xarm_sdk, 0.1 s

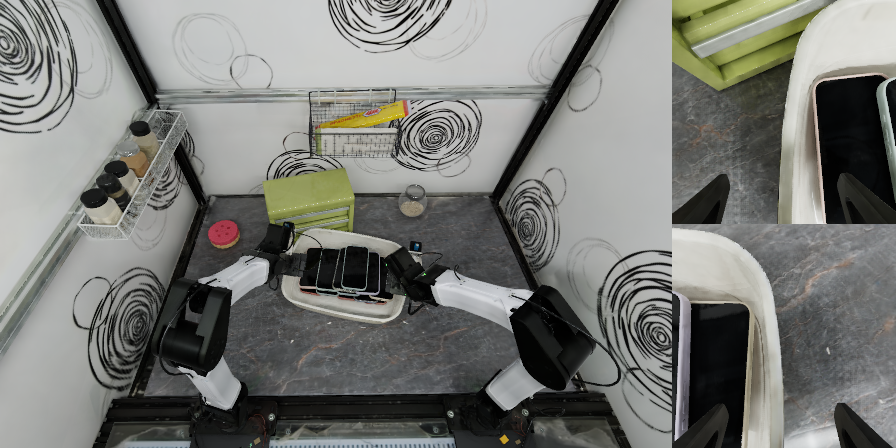R 328 -153 73, 56 -12 -82, -21 -98 0, 79. L 402 199 71, 55 -11 -83, -20 -98 0, 76. Camera -126 64 887, 64 -1 -77, -2 -100 0
right.set_servo_cartesian([327.8, -153.4, 72.6, 179.7, -34.9, -12.1])
right.set_gripper_position(715)
left.set_servo_cartesian([402.0, 199.4, 71.0, -179.7, -34.2, -11.5])
left.set_gripper_position(691)

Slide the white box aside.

right.set_servo_cartesian([326.2, -151.7, 67.7, 179.4, -34.5, -12.0])
right.set_gripper_position(714)
left.set_servo_cartesian([401.3, 196.6, 67.1, -179.8, -34.1, -12.4])
left.set_gripper_position(681)
